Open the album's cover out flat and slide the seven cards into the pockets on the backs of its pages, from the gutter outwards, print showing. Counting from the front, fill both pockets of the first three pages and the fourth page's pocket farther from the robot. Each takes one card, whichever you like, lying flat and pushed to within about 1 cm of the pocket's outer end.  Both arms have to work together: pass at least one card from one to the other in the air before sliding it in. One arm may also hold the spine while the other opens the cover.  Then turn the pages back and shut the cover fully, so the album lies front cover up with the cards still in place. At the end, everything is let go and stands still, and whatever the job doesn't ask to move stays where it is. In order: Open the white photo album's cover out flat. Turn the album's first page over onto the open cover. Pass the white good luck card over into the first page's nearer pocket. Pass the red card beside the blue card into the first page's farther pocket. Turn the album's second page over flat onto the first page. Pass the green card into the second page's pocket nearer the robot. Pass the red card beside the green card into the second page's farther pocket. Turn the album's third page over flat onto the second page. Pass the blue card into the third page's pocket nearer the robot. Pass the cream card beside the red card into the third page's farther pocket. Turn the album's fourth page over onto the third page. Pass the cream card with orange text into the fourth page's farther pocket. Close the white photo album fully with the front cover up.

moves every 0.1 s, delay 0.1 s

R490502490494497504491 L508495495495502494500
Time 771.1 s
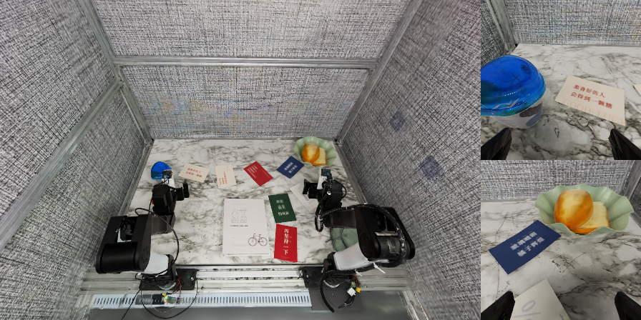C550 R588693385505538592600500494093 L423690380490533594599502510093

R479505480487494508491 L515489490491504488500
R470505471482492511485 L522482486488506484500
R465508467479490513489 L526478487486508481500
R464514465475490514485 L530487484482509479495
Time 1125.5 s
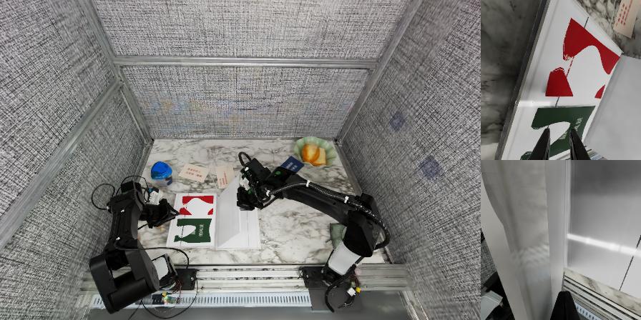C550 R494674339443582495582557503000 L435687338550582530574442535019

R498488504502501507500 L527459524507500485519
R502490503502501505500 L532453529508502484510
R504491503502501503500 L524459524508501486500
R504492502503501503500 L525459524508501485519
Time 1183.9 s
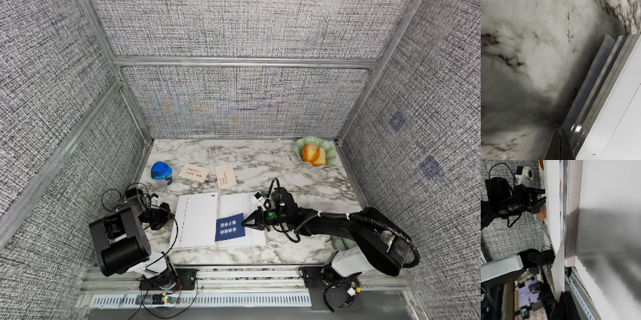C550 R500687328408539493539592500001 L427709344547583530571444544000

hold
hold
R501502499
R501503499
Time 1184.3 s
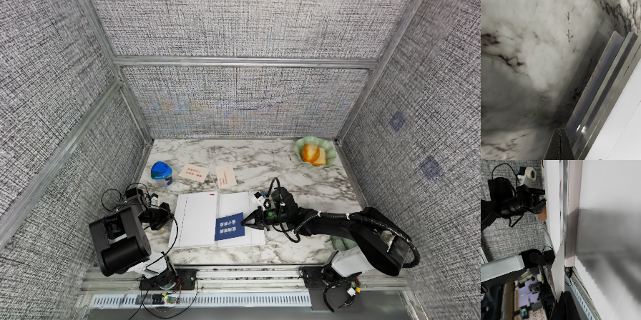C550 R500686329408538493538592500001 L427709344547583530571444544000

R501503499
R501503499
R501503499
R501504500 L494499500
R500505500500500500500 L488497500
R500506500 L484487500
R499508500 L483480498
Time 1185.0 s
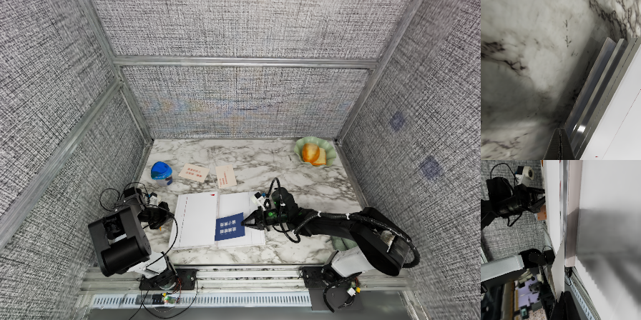C550 R500686328408538493538592501001 L425707345546583531571444543000

R499510501 L491471496497501499500
R499512501 L499464493496501498500
R500511500 L504470491496501498500
R500509500 L508467490496501498500
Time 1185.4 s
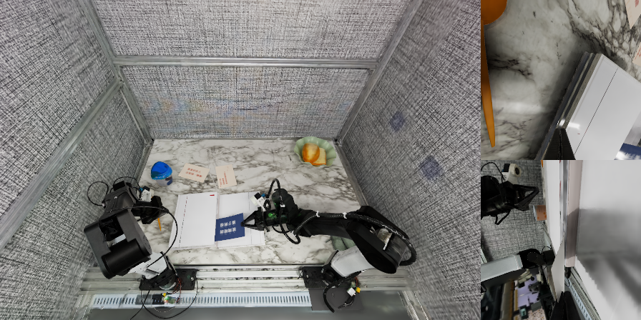C550 R500688328408538493538593501001 L421697347545583533572445542000

R500508500 L511466491495501497500
R499508501 L510471493496500498500
R500509500 L519475496495499499500
R501510500499500501500 L530481497494498499500
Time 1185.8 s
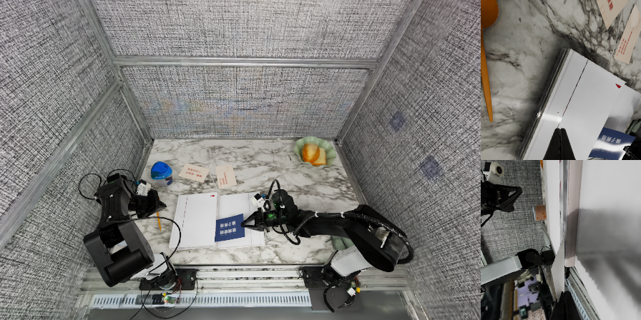C550 R500689328407537494537593501001 L422686346545583533572445541000

R502510500499500502500 L539486500493496500500
R502509500499500503500 L540490503493494502500
R502505500499499503500 L528496504493492503500
R502504501499499503500 L526500507494490503500
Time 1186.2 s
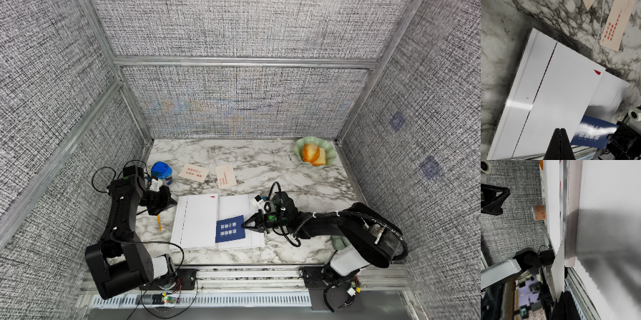C550 R501691328407536494536593501001 L436680346546584528574446540000

R502504501499499504500 L527502510494489504500
R502505500499499503500 L526502511496491505500
R502505499499499503500 L529501512497491505500
R502504499500499504500 L529501515497489506500
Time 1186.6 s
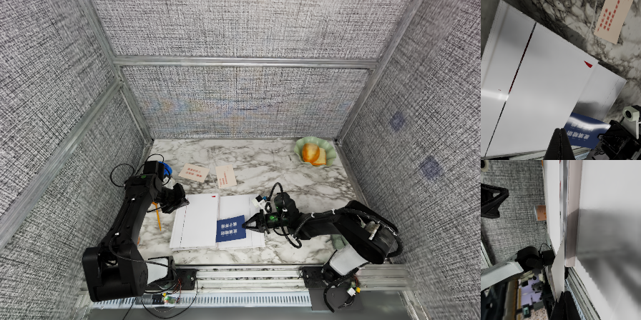C550 R502692328406533494533594501001 L447679347544587524574450544000

R502504499500499503500 L527499516498490505500
R502505500499499503500 L529498518499489505500
R502504500499499504500 L530500519498488505500
R502504500499499504500 L528502518498489506500
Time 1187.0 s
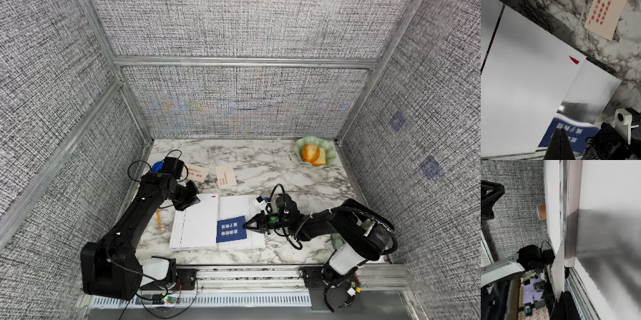C550 R502693328405529493529596501001 L460678349539589523575455548000

R502505500499500504500 L531505518498490506500
R502504500500500504500 L531508519499489506500
R502504500500500503500 L525510517499490505500
R502504500500500503500 L524516516499490505500
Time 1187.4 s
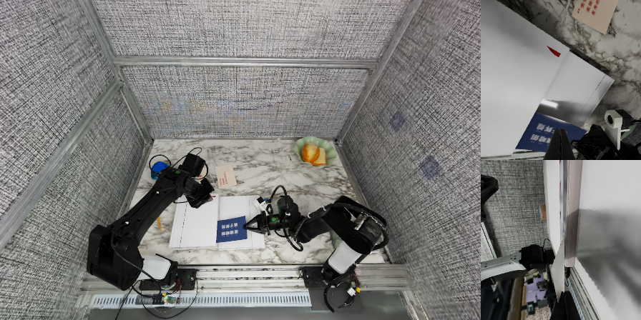C550 R503694328404526493526596501001 L471678350536591520576459551000

R503504500500499504500 L525522516500490506500
R502504500500499503500 L520520515500491505500
R503504500499500503500 L520526513501492505500
R502503500 L516527514501491504500
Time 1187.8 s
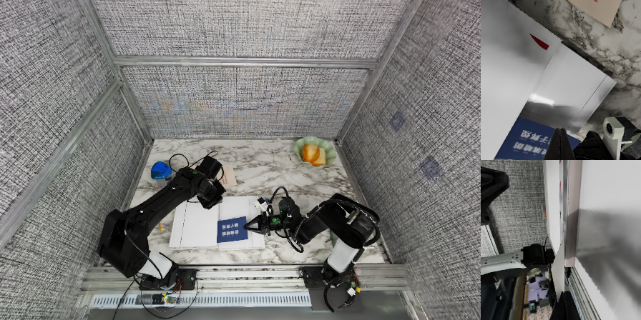C550 R503694328403523493523597501001 L480684352531593518575464555000

R502504500500500503500 L516530513501492505500
R502505501 L514533509500493505500
R502504501 L509532507500493505500
R502503501 L505529505500494505500
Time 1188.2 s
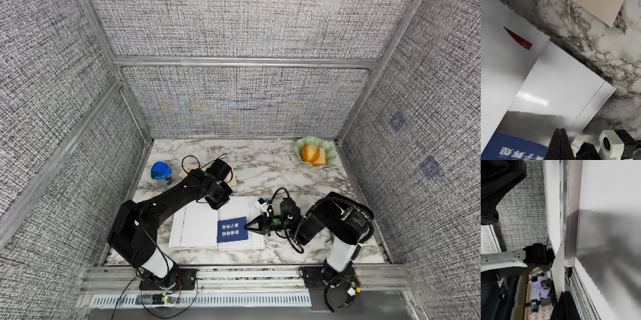C550 R504695328402521493521598501001 L485689354529594519574465557000

R502503500 L503526505500495504500
R502504500 L502523504500495504500
R502505500 L500522503500495504500
R501504500 L500522502500496505500
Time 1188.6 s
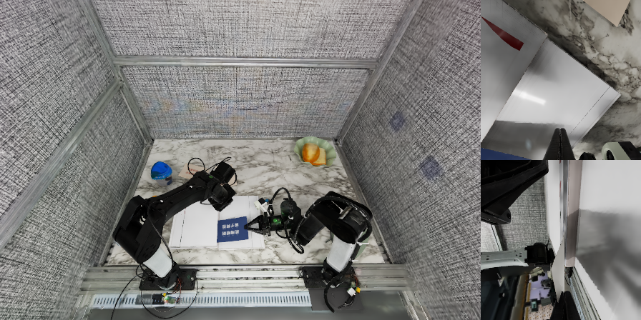C550 R504695328402520493520598502001 L488693354528594519573466559000

R500503500499500500500 L500523502500496505500
L500524501499496505500
L498521501499496505500
L496518501499497504500
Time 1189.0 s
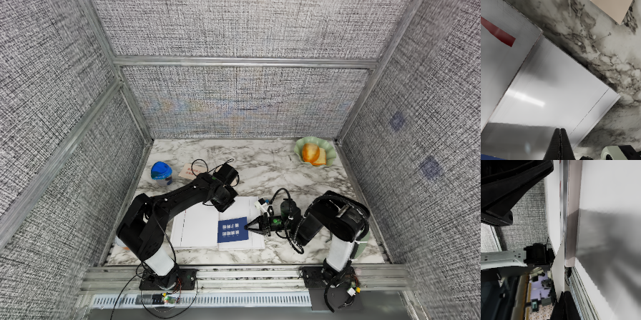C550 R504696328402520493520598501001 L489696355527594520573467560000

L495516501500497504500
L495515501500497504500
L494515500500497504500
L494515500499497505500
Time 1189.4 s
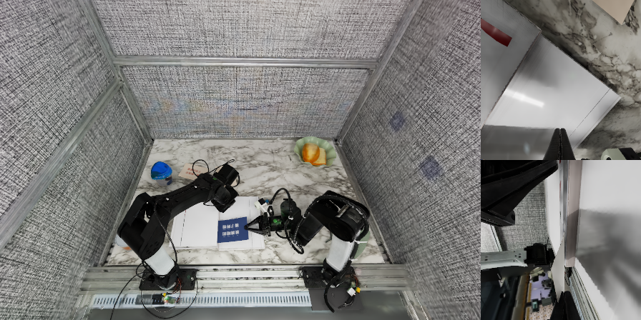C550 R504696328402520493520598501001 L490697355527594520572466560000

L495513500499498504500
L497508500
L498503500
hold
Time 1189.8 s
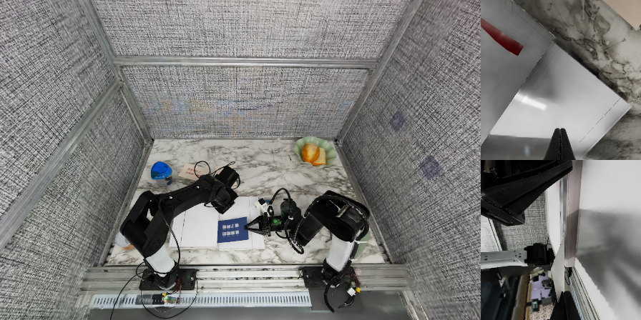C550 R504696328402520493520598501001 L488700355523595519572470562000

hold
hold
hold
R501502500500500501500 L499505497500499500500
R501503501500500502500 L497511494500498500500
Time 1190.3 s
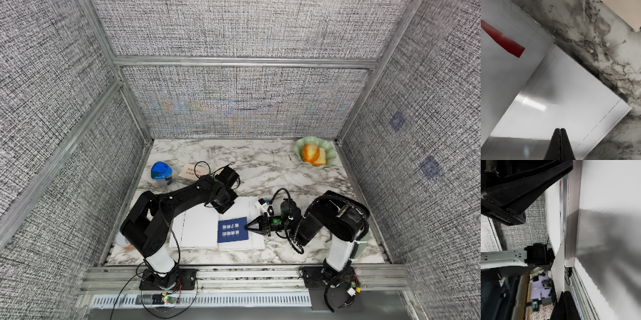C550 R504696328402519493519598501001 L488700355523595520572470562000

R501504500500500504500 L497515494
R501504500499501504500 L499514498
R501504500499501504500 L502510503
R502504500499501504500 L503509504
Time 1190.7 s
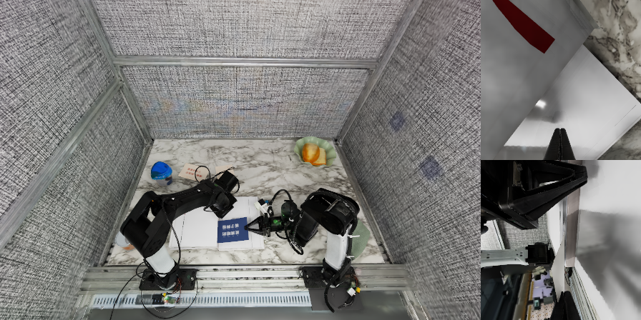C550 R504697328402516492516599501001 L487705352522596519572471563000

R502503500499501504500 L500510500500499500500
R501502500500500501500 L497511496498499502500
L497508497498499502500
R501502501 L497505498
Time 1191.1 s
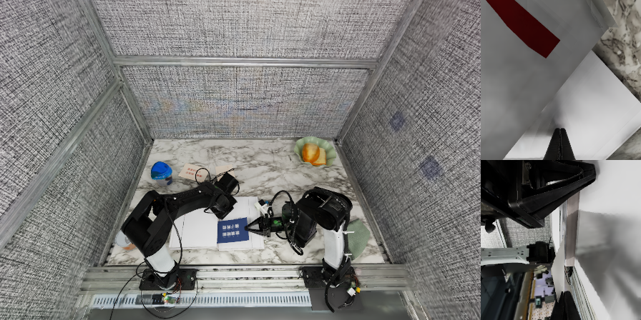C550 R504698328401514492514599501001 L487708352522596520571471564000

L497505498
R500502501 L497505498
L497505498
R500502502 L497505498
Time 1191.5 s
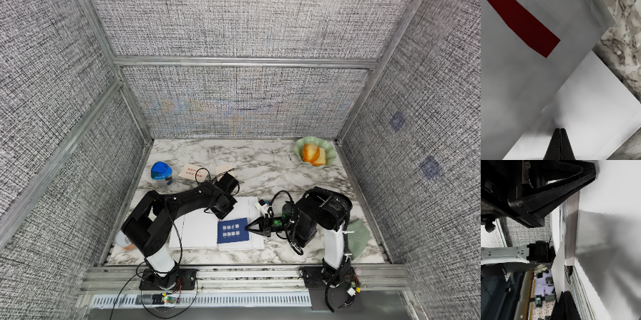C550 R504698328401514491514599501001 L487708352522596520571471564000

L497505498
L498505498
L498505498
L498505498
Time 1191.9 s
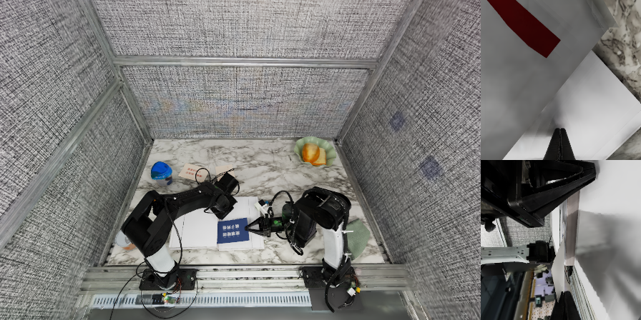C550 R504698328401513491513599501001 L487708352522596520571471564000

L498505498
L498505498
L498505498
R502500501 L495507496497500502500
R504500501 L492509495497499503500
R504500501 L493509495497500503500
R503500500 L494508495497500503500
R505499498 L494509494497500503500
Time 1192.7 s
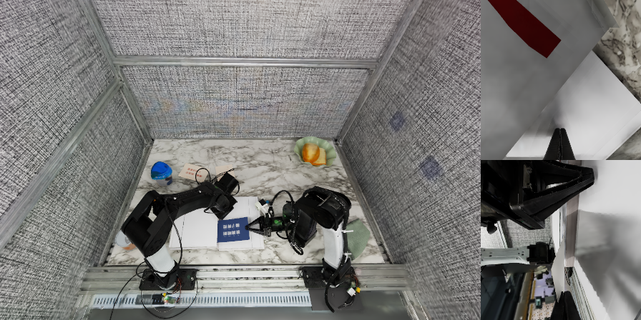C550 R505698329401513492513599501001 L487708352522596520571471564000

R509499497 L494508495497500503500
R511499498499500498500 L493509495497500503500
R512498497 L493509495497500503500
R510499496 L494509494497500503500
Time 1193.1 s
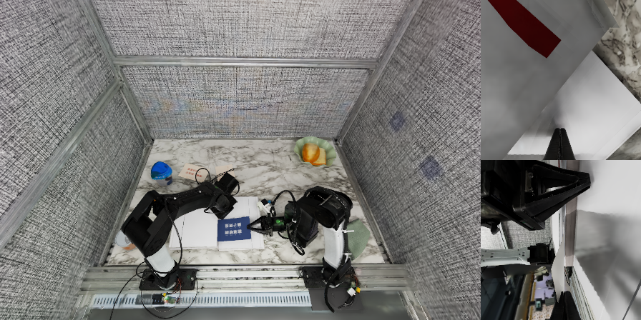C550 R507697330401513494513599502001 L487708352522596520571471564000

R510503494498498497500 L494508494497500503500
R510506493496498496500 L494509494497500503500
R510506493496498495500 L493508495497500503500
R508506494495498495500 L493509495497500503500
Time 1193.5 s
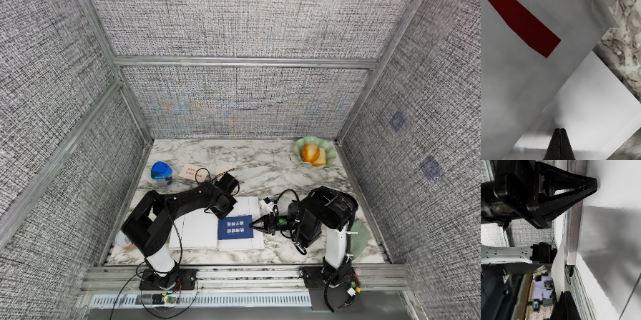C550 R509695330401512495512599505001 L487708352522596520571471564000

R506510493494498495500 L493508495497500503500
R504516493491498493500 L494509494497500503500
R504517493491498493500 L494508494497500503500
R504516494491498493500 L494508494497500503500
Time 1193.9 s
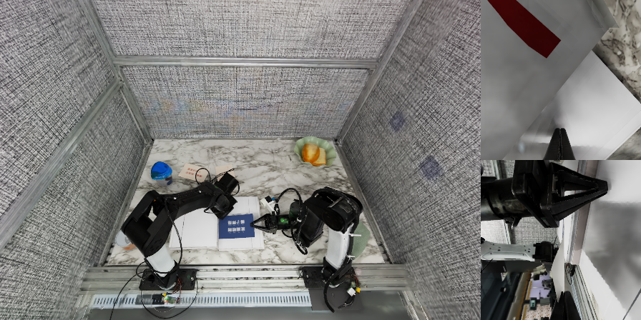C550 R510693330401510495510599509001 L487708352522596520571471564000

R504516494490498493500 L493508495497500503500
R503516494490499494500 L493509495497500503500
R503515495491499494500 L493508495497500503500
R502514496491500494500 L494508494497500503500
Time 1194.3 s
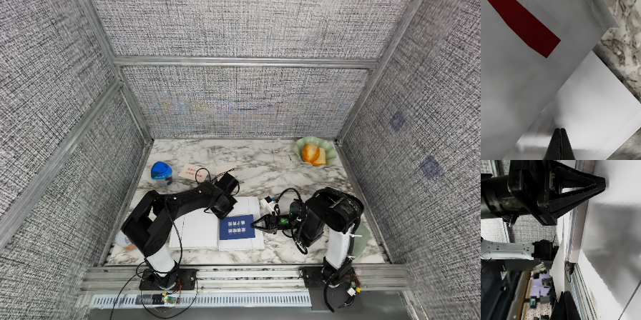C550 R510694330401512493511599508001 L487708352522596520571471564000

R502512497492500495500 L494509494497500503500
R501509498494500496500 L494508494497500503500
R501507498496500498500 L493508495497500503500
R500504499 L493508495497500503500
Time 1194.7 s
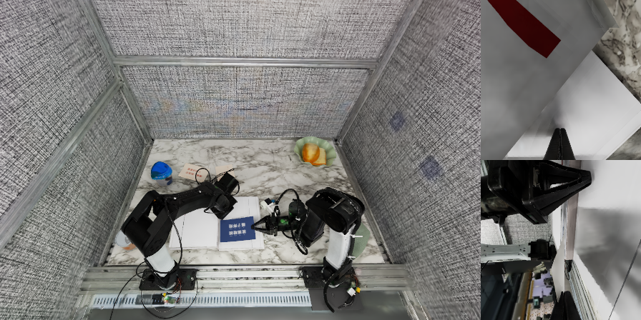C550 R511696329401515492515599502001 L487708352522596520571471564000

L493509494497500503500
L494509494497500503500
R498494500 L497500497498500501500
R497487500 L500492500500500500500
R495481501499500499500 L500477500
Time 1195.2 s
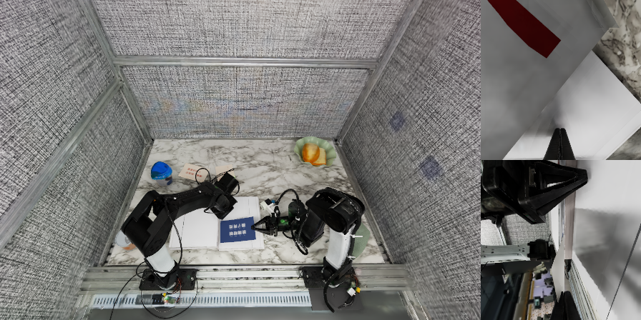C550 R511696329402516492516599501001 L487708352522596520571471564000

R494479502500501498500 L500463500
R494487502499501497500 L501461502
R492493502498501494500 L503451505503500498500
R491495503498502492500 L502444504503500497500
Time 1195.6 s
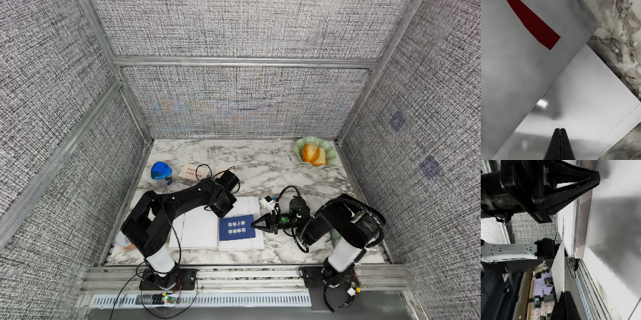C550 R510690328402516492516599502001 L486703352519597517572475565000

R492495503500502493500 L501452503503500497500
R493495504501502493500 L486460499504501495500
R493498504500502493500 L471470493505503494500
R491495504500502493500 L460473491506504493500
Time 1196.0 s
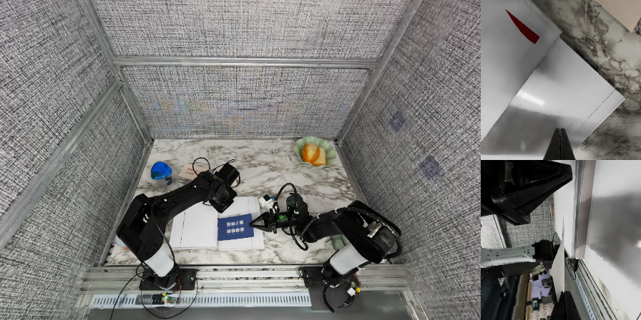C550 R508688328403522492522598500001 L485694353520596519571472565000

R490491504501501493500 L458474490506506492500
R490490504501502493500 L462475491507509491500
R490491504501502493500 L464477490507511490500
R491493503501502492500 L464478489507511490500
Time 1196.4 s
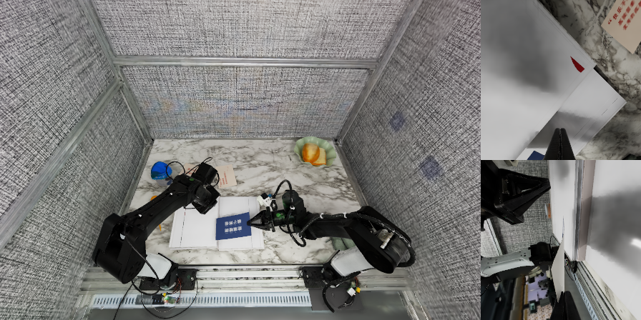C550 R506686329404528493528596500001 L469689350524594523569467564000

R492494503501502492500 L465478488508512490500
R492493503502502493500 L467478488508513491500
R493493503502502494500 L468483488509514491500
R493493503503501495500 L468488489509514490500
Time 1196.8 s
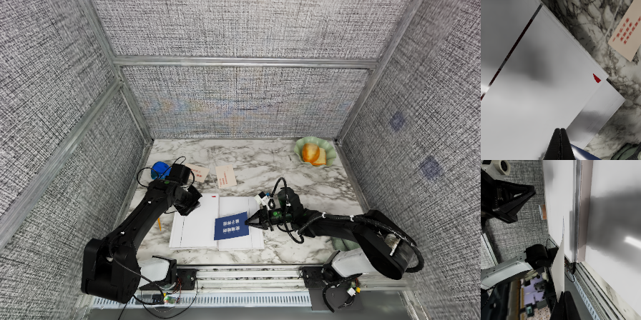C550 R504685328406535493535594498001 L454686348531592526568460561000

R493492504503501497500 L470491490509514490500
R493491504503501498500 L473497492510515490500
R492491503503501499500 L475503495512516490500
R492490503504501500500 L480507497511515491500
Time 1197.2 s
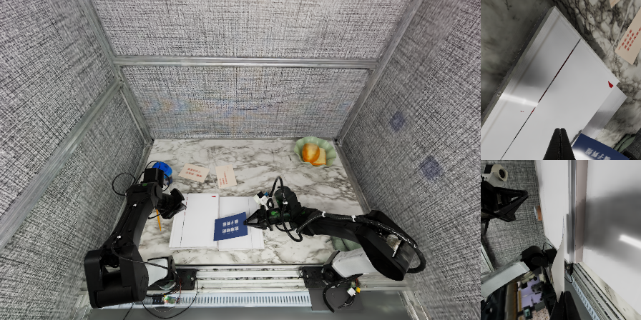C550 R503685328408539493539592497001 L441688345538588528567453557000

R493491504504500501500 L488514499510513493500
R493492505504500501500 L496518503511511495500
R493492505504500502500 L501511505511509496500
R493494504504500502500 L500510509511506498500
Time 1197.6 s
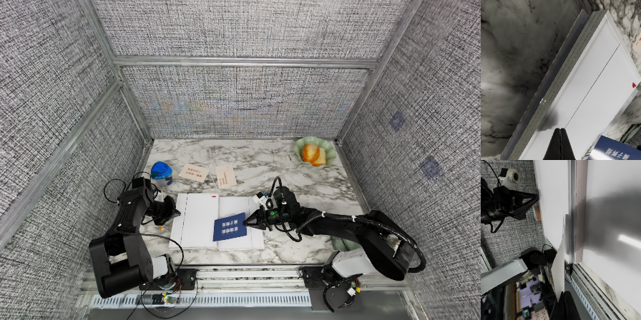C550 R502685328408540493540592498001 L435698342546586524569449552000

R493496504503501501500 L499508512511504498500
R493496504504501501500 L500506511510503498500
R493497504504501502500 L499506511509502498500
R493498504503500502500 L498503511509502498500
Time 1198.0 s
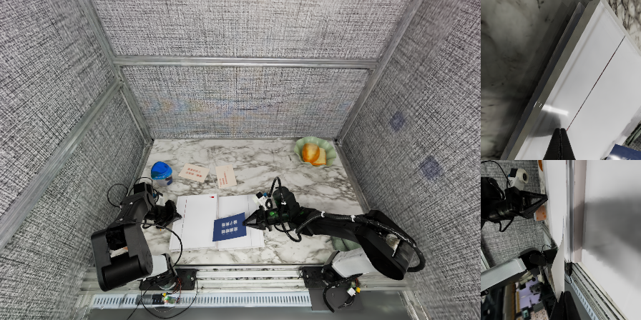C550 R502685328409540494540592498001 L435703342546585525570448549000

R494498504503500502500 L498502511509502498500
R495498503 L498501510508502498500
R495496503503500502500 L498500510508502499500
R495496503503500502500 L498499509508502499500
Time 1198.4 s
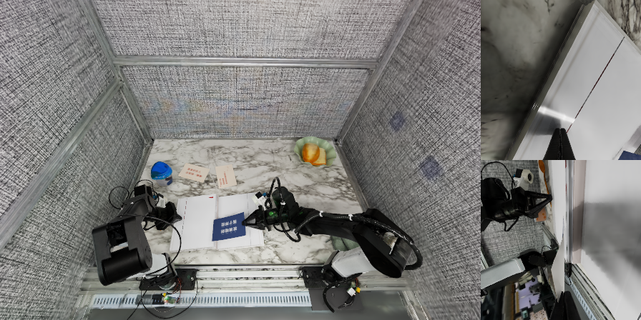C550 R501686329408540494540592498001 L434707342547585525569447549000

R496496502 L498501508507502499500
R496496502 L498501507507502499500
R496496502 L498502506505502501500
R497497502 L498503504504502502500
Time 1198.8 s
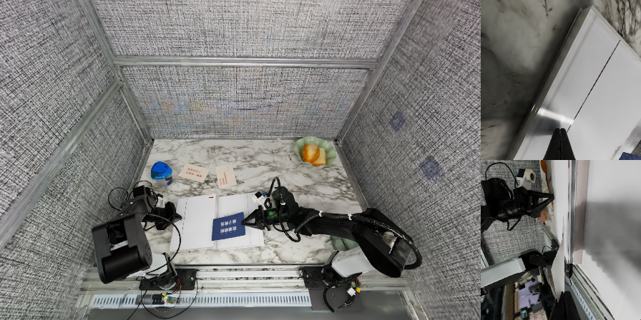C550 R501686329408539494539592500001 L434707343549583527568444548000

R498498502 L497503503503502503500
R499498502 L496504502503502503500
R499498501 L496504502503502503500
R499498501 L496504502503502503500
